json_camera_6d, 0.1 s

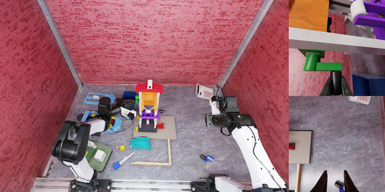R 345 126 775, 0 14 99, 100 2 0, 27. L -76 37 895, 78 -35 51, -2 81 59, 18. Camera 898, 1 -65 -76
{"right": {"position": [0.345, 0.126, 0.775], "rotation": [0.016, -0.989, 0.144, 1.000, 0.015, -0.003], "gripper": 0.027}, "left": {"position": [-0.076, 0.037, 0.895], "rotation": [0.621, 0.467, -0.629, -0.015, 0.810, 0.586], "gripper": 0.018}}

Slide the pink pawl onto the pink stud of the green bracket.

{"right": {"position": [0.345, 0.126, 0.775], "rotation": [0.016, -0.990, 0.144, 1.000, 0.015, -0.003], "gripper": 0.027}, "left": {"position": [-0.075, 0.029, 0.901], "rotation": [0.612, 0.476, -0.632, -0.013, 0.805, 0.593], "gripper": 0.000}}
